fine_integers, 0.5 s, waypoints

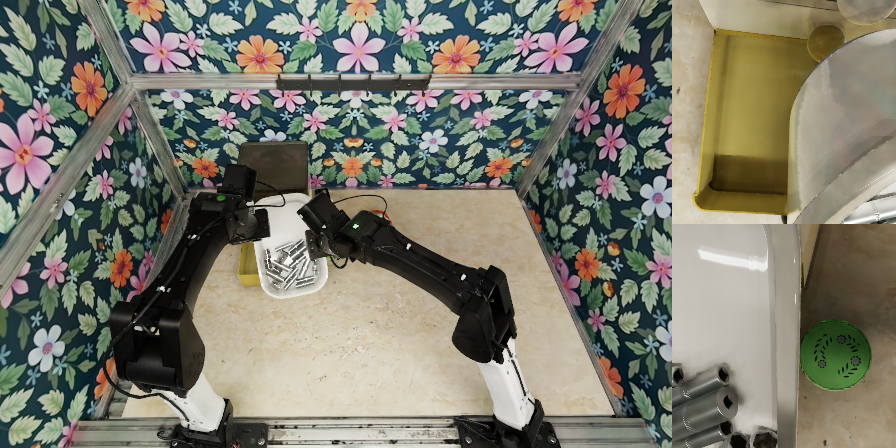R 395 90 187, 58 23 -78, 27 -96 -9, 6. L 408 253 203, 47 -1 -88, 13 -99 8, 5. Camera -115 62 884, 63 -1 -78, -1 -100 0
39472,8992,18657,-27910,-3413,-9523,599,40765,25258,20301,29925,2244,7381,545

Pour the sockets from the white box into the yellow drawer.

43698,13227,23563,-25858,-2467,-14714,0,45304,28678,26318,28238,447,12486,0
